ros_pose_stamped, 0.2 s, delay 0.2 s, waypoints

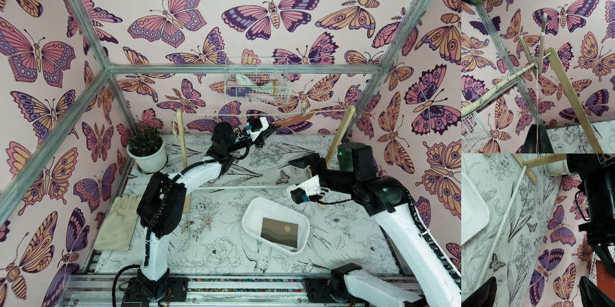R 265 -145 316, 55 62 -56, 50 30 81, 80. L 413 -96 380, 22 -94 27, -84 -32 -43, 1. Camera -117 57 865, 65 0 -76, 1 -100 0
right_pose: {position: {x: 0.2649, y: -0.1448, z: 0.3155}, orientation: {x: 0.384, y: 0.796, z: 0.450, w: 0.126}}
right_gripper: {position: 0.0800}
left_pose: {position: {x: 0.4130, y: -0.0961, z: 0.3802}, orientation: {x: 0.373, y: -0.475, z: 0.722, w: 0.338}}
left_gripper: {position: 0.0010}

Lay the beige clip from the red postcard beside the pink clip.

right_pose: {position: {x: 0.2768, y: -0.1691, z: 0.3831}, orientation: {x: 0.352, y: 0.780, z: 0.496, w: 0.144}}
right_gripper: {position: 0.0805}
left_pose: {position: {x: 0.4281, y: -0.0974, z: 0.3722}, orientation: {x: 0.346, y: -0.497, z: 0.731, w: 0.313}}
left_gripper: {position: 0.0000}
